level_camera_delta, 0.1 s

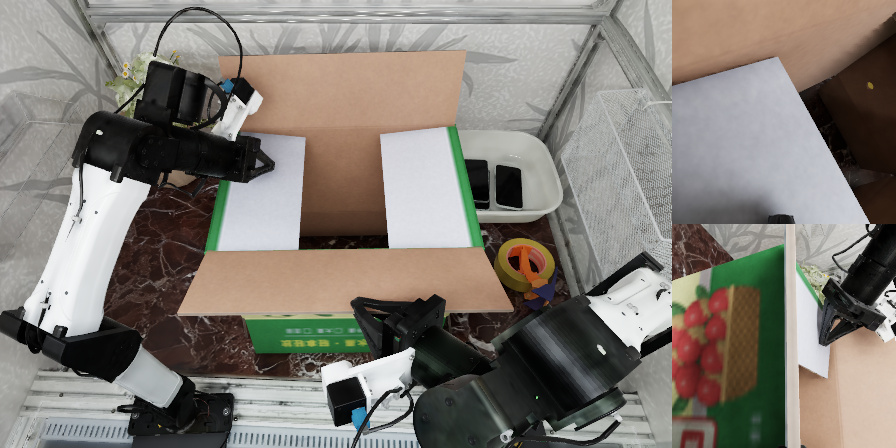R 17 448 182, -69 30 66, 0 -91 41, 5. L -126 489 448, 58 68 44, 80 -37 -48, 0. Camera 878, -2 83 56, 100 3 0

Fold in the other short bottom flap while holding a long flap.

R500500500500500500495 L514474510511503486501
